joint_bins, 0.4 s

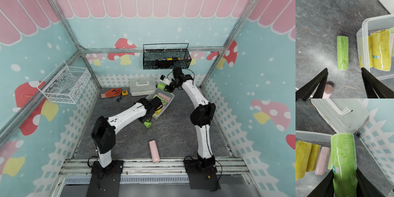R joints 14 135 139 -61 -15 -41, 550 -126 183, 45 37 -81, 80 -57 19, 40. L joints -47 109 94 -67 -18 -89, 307 60 129, 31 13 -94, 68 -73 12, 77. Camera -54 42 797, 62 -1 -78, -1 -100 0

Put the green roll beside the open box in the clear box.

131 135 129 127 132 135 65 129 129 116 142 128 130 211
